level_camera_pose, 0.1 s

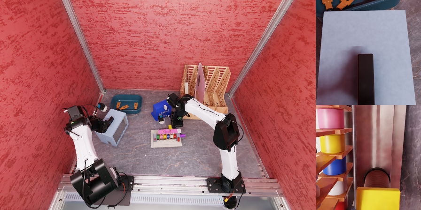R 115 763 445, -17 98 -6, -5 5 100, 3. L -290 672 414, 22 75 63, 94 0 -34, 51. Camera 872, 2 77 63, 100 -2 0
R529691361483598494495505600003 L427668354522575563594500466051

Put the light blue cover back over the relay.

R527692362481598500496499600002 L428674359520575563595500470046
